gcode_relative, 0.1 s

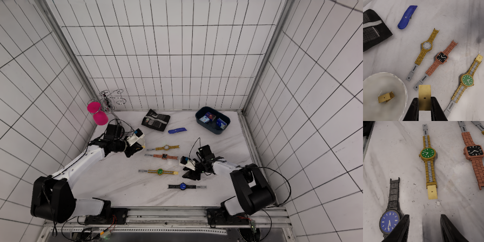R 207 -91 45, 1 77 -64, 98 -12 -13, 39. L 313 162 145, 39 -56 -73, -82 -57 0, 16. Camera -141 -83 891, 66 1 -75, 0 -100 -1

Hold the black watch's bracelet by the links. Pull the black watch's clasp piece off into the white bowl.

T1 G91 G1 X0.2 Y-0.1 Z0.5 A0.0 B-0.2 C-0.2 S40.0
T2 G91 G1 X17.1 Y9.9 Z-14.1 A1.3 B1.2 C3.8 S0.0
